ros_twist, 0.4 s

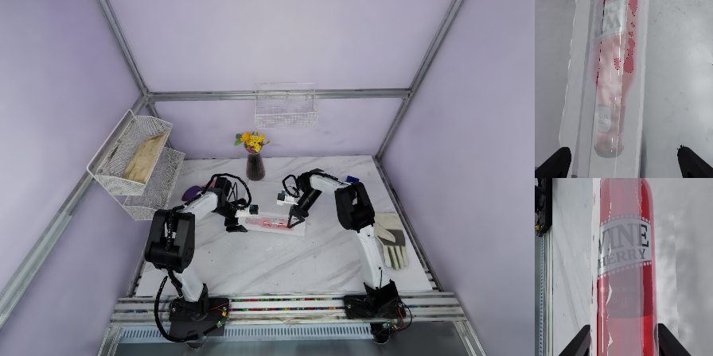R 316 -35 34, -51 58 -63, 73 -10 -68, 51. L 316 154 67, 6 -53 -84, -99 8 -13, 86. Camera -146 61 888, 65 0 -76, -2 -100 -1

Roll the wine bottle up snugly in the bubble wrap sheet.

right_twist: {linear: {x: -0.001, y: 0.000, z: 0.000}, angular: {x: 0.02, y: -0.01, z: 0.00}}
right_gripper: {position: 0.040}
left_twist: {linear: {x: 0.022, y: 0.004, z: -0.010}, angular: {x: -0.01, y: 0.01, z: -0.17}}
left_gripper: {position: 0.086}
